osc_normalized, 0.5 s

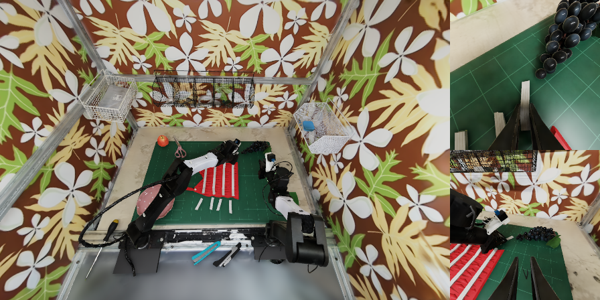R 344 -283 156, 95 24 -21, 24 -97 0, 20. L 475 -149 18, 55 -42 -73, -61 -79 0, 12. Camera -119 -60 880, 60 -3 -80, -2 -100 2

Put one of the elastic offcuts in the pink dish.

[0.000, 0.000, 0.000, 0.000, 0.000, 0.000, 0.59, -0.011, 0.022, 0.270, 0.005, 0.001, 0.003, 1.00]
